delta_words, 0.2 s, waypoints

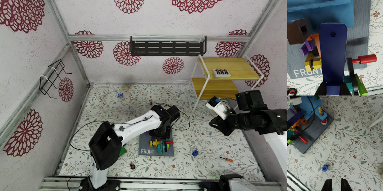R 310 547 296, -32 85 41, 79 0 61, 16. L 83 712 297, 7 100 1, 98 -7 -19, 15. Camera 833, -1 76 65, 100 1 0

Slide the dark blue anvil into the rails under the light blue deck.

R right 0 close 1 L left 6 up 2 near 4 tipnear 1 tipleft 2 close 15
